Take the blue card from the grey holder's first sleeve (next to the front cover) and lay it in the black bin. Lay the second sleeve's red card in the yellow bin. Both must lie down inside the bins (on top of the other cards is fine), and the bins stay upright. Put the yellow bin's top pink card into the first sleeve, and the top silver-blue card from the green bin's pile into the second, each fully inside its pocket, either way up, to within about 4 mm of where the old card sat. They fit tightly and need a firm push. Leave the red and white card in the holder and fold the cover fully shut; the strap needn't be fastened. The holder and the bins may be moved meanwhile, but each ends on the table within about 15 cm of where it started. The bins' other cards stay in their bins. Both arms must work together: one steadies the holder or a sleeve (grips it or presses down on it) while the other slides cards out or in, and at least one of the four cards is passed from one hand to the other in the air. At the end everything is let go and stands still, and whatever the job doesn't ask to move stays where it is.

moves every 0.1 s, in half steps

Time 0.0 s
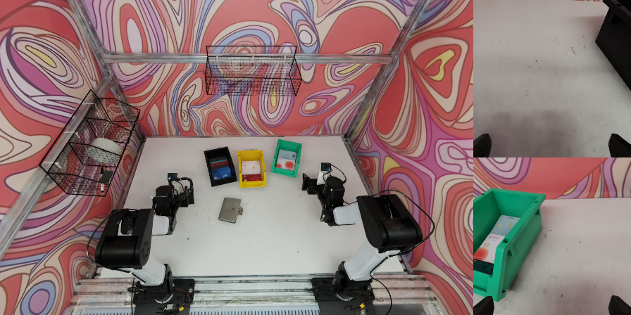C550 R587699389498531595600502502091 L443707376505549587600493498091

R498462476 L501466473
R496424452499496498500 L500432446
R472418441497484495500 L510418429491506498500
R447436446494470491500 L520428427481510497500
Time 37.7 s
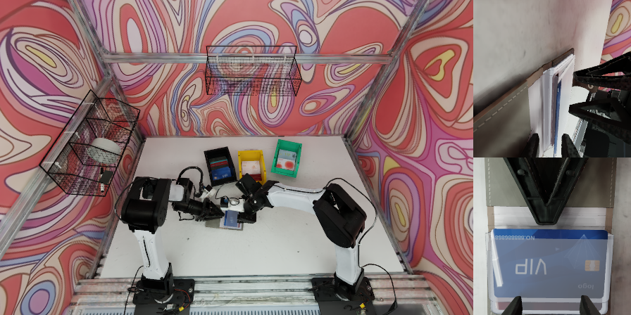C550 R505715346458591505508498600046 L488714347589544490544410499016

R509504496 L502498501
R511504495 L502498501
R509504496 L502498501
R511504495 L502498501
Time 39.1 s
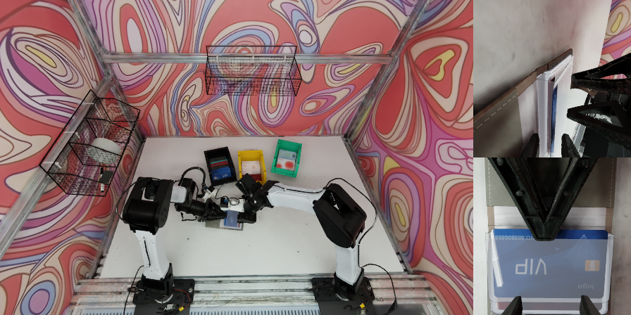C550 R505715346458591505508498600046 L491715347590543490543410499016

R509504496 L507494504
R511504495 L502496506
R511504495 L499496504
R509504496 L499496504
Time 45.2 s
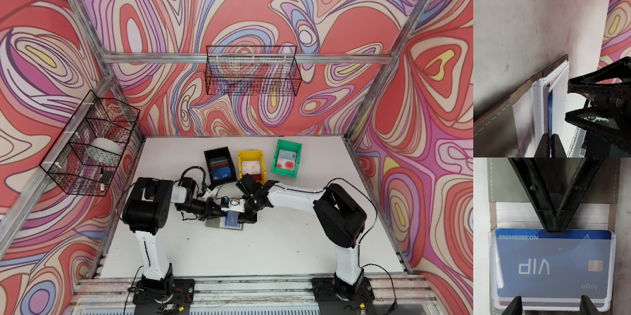C550 R506715346459591504507499600046 L491714348590543491542410497000

R504504499 L500502494
R504504499 L501500496
R503504497
R503502497
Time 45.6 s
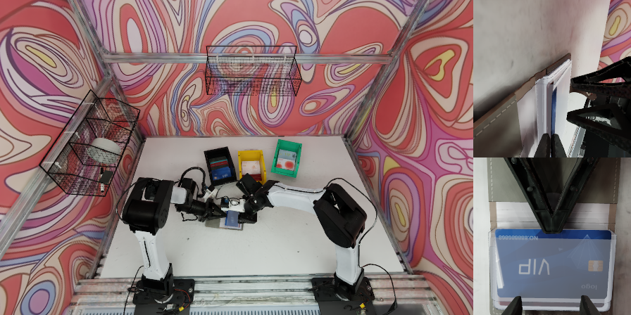C550 R506715346459591504507499600046 L491715348590543492543410499000

R504504499
R504504499
R504504499
R504504499
R504502499
R504504499
R503504497
R503504497
R504504499
R504504499
R504504499
R503504497
R503504497 L500500500500500500514
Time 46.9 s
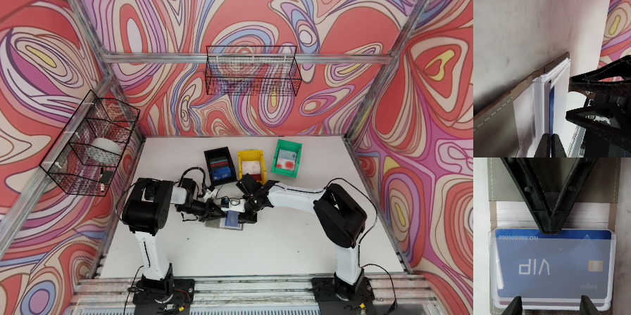C550 R506715346459591504507499600046 L491714347590542491543410498001

R502502499 L500500500500500500510
R502504499 L500500500500500500507
R502504499
R502504499
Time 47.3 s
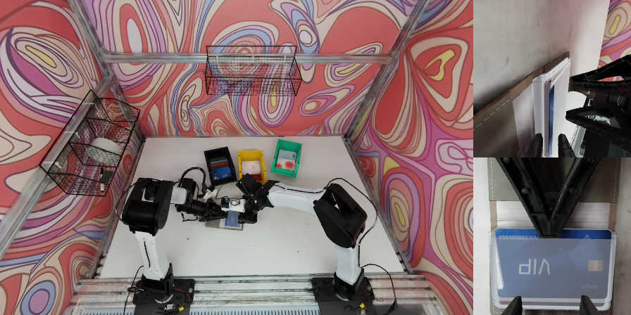C550 R506715346459591504507499600046 L491714347590542491543410499010

R502504499
R502502499
R502502499
R502504499
R501504498
R502502499
R500502500
R498502499
R496502499
R494504500
R494502500
R494502500
R494502500
R494502500
R494502500
R494502500
R494502500
R494502500
R494502500
R494502500
R492502500
R490502501
R488502501
R486502502
R488502501
R486502504
R486502504
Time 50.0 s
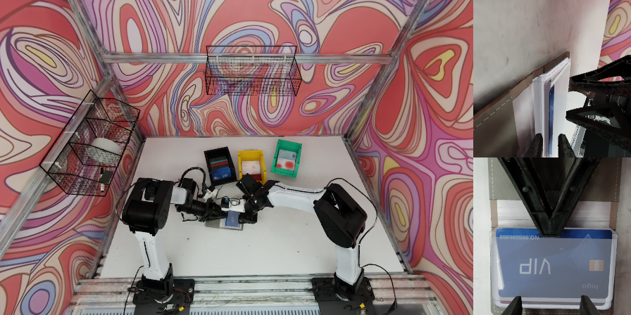C550 R506715346459591503507500600046 L491714347590542491543410499010

R486502504
R491502504
R491502504
R491502504
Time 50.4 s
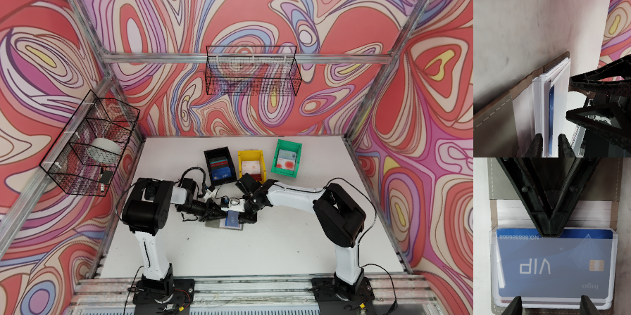C550 R506715346460592503507500600046 L491714347590542491543410499010

R491502504
R491502504
R491502504
R491502504 L504500501
R491502504 L506500500
R491502504 L506500500
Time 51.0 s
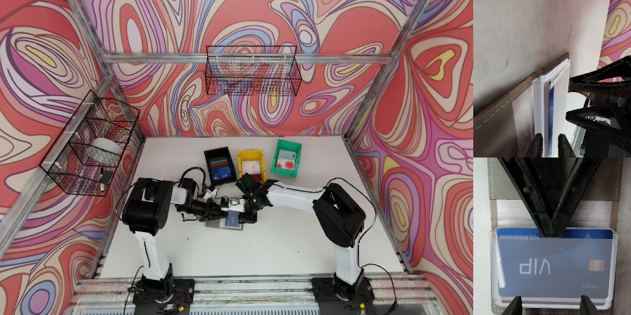C550 R506715346460592503507500600046 L491714347590542492543409499010

R491502504 L506500498
R491502504 L504500499
R491502504
R491502504
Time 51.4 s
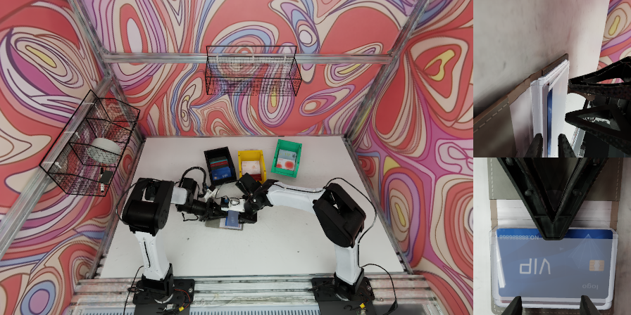C550 R506715346460592503507500600046 L492714348590542492542409498010

R491502504
R491504504
R491502504
R491502504
R491502504
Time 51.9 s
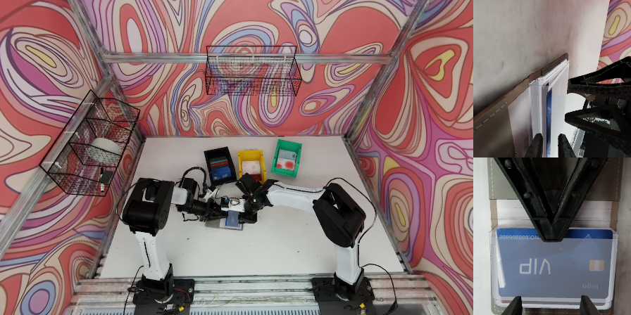C550 R506715346460592503507500600046 L492714347590542491542409499010

R491502504 L500502500500500500490
R491502504 L500502500500500500490
R491504504
R491504504
